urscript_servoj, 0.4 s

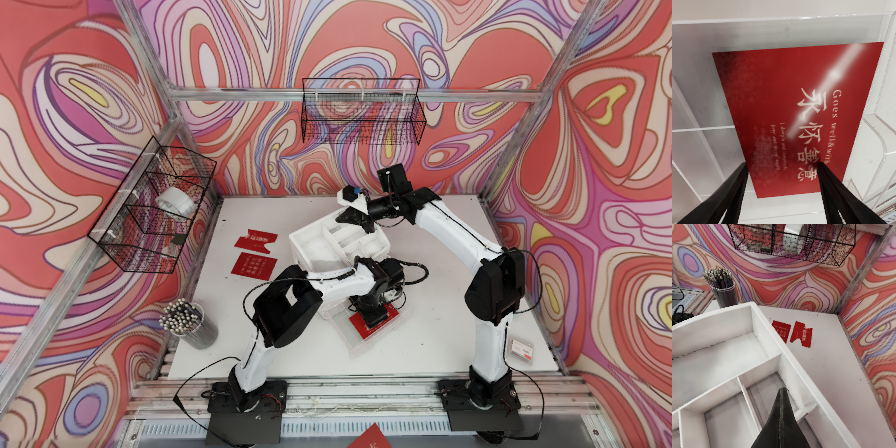R joints 29 116 111 -39 -49 -45, 391 58 269, 5 89 -44, 99 1 13, 0. L joints -57 119 85 -56 3 4, 208 -23 26, -5 -4 -100, -86 -51 6, 63. Camera -123 75 879, 63 -1 -77, -1 -100 0
servoj([0.5081, 2.0234, 1.9290, -0.6749, -0.8546, -0.7871]) # right
rq_move(255) # right
servoj([-0.9952, 2.0686, 1.4915, -0.9820, 0.0582, 0.0660]) # left
rq_move(83) # left

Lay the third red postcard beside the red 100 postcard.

servoj([0.5055, 2.0500, 1.9089, -0.7250, -0.8279, -0.7915]) # right
servoj([-0.9934, 1.8680, 1.2420, -0.6873, 0.1071, 0.1240]) # left
rq_move(91) # left
